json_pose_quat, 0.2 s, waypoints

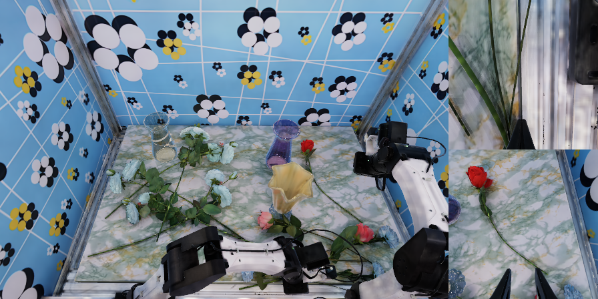R 384 -381 207, 49 -9 -87, -20 -98 -1, 26. L 85 -160 20, -3 -34 -94, -100 1 3, 0. Camera -114 67 888, 64 0 -77, 1 -100 0
{"right": {"position": [0.384, -0.381, 0.207], "rotation": [0.023, 0.961, -0.096, 0.258], "gripper": 0.026}, "left": {"position": [0.085, -0.160, 0.020], "rotation": [0.131, 0.694, -0.699, 0.110], "gripper": 0.000}}

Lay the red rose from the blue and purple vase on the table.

{"right": {"position": [0.384, -0.380, 0.207], "rotation": [0.024, 0.962, -0.096, 0.256]}, "left": {"position": [0.089, -0.162, 0.017], "rotation": [0.125, 0.697, -0.696, 0.117]}}
